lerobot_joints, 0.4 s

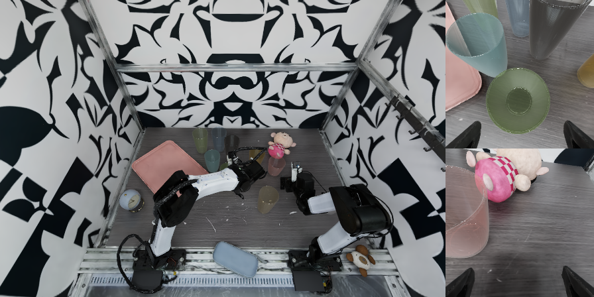R joints 8 92 19 42 10 -5, 364 -288 49, 85 -7 -51, 2 -99 16, 90. L joints -55 112 83 -40 -41 -62, 340 18 110, 68 19 -71, 26 -97 0, 90. Camera -146 61 896, 63 0 -78, 0 -100 0
{"right_j1.pos": 7.8, "right_j2.pos": 92.4, "right_j3.pos": 19.1, "right_j4.pos": 41.7, "right_j5.pos": 10.4, "right_j6.pos": -4.6, "right_grip.pos": 100, "left_j1.pos": -55.4, "left_j2.pos": 112.4, "left_j3.pos": 82.7, "left_j4.pos": -40.2, "left_j5.pos": -41.3, "left_j6.pos": -61.7, "left_grip.pos": 100}

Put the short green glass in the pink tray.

{"right_j1.pos": 7.8, "right_j2.pos": 92.4, "right_j3.pos": 19.1, "right_j4.pos": 41.7, "right_j5.pos": 10.4, "right_j6.pos": -4.6, "right_grip.pos": 100, "left_j1.pos": -49.0, "left_j2.pos": 117.4, "left_j3.pos": 82.2, "left_j4.pos": -28.7, "left_j5.pos": -38.8, "left_j6.pos": -53.1, "left_grip.pos": 100}
